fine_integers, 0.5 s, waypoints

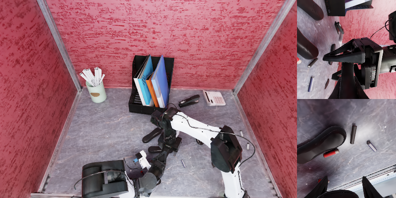R 234 -40 93, -23 -7 -97, -45 -88 17, 59. L 199 -8 127, 85 -51 -8, 8 -2 100, 20. Camera -111 81 910, 65 -1 -76, -1 -100 1
23403,-4011,9277,29146,-7297,-3149,5850,19855,-827,12684,14727,8578,7583,2017

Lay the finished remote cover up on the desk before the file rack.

25491,-2316,10519,30648,-7499,-2065,1662,20339,38,11010,15065,9065,7906,0
